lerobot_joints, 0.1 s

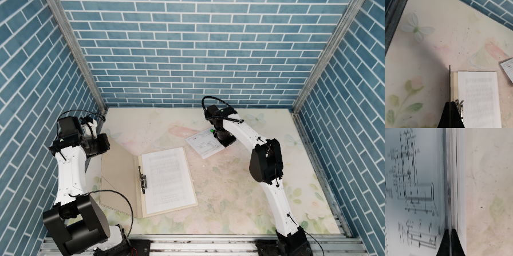R joints 28 140 130 -77 20 87, 455 -124 66, 19 -28 -94, -85 -52 -2, 2. L joints 26 81 72 -49 24 0, 343 391 204, 61 -15 -78, 21 -91 34, 3. Camera -130 55 896, 63 -1 -78, 0 -100 1
{"right_j1.pos": 28.1, "right_j2.pos": 140.5, "right_j3.pos": 130.4, "right_j4.pos": -77.2, "right_j5.pos": 19.8, "right_j6.pos": 86.5, "right_grip.pos": 2, "left_j1.pos": 25.9, "left_j2.pos": 80.5, "left_j3.pos": 71.5, "left_j4.pos": -49.4, "left_j5.pos": 23.9, "left_j6.pos": -0.4, "left_grip.pos": 3}

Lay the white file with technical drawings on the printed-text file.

{"right_j1.pos": 28.1, "right_j2.pos": 141.3, "right_j3.pos": 141.6, "right_j4.pos": -88.2, "right_j5.pos": 18.4, "right_j6.pos": 85.5, "right_grip.pos": 0, "left_j1.pos": 26.0, "left_j2.pos": 80.6, "left_j3.pos": 71.7, "left_j4.pos": -49.0, "left_j5.pos": 23.4, "left_j6.pos": -1.2, "left_grip.pos": 0}
